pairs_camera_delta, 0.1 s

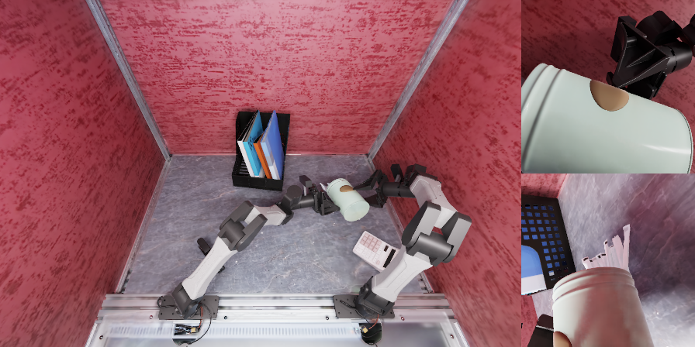R 410 91 868, -61 1 79, 53 75 40, 73. L 306 136 881, 99 -16 5, 9 23 -97, 70. Camera 880, 1 -63 -77

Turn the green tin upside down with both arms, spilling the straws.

R: position x=-25 y=+6 z=-7 rotation rx=-14.5 ry=-1.2 rz=+6.0 grip=-1 | L: position x=+7 y=-34 z=-18 rotation rx=-7.9 ry=+1.7 rz=-5.8 grip=+1
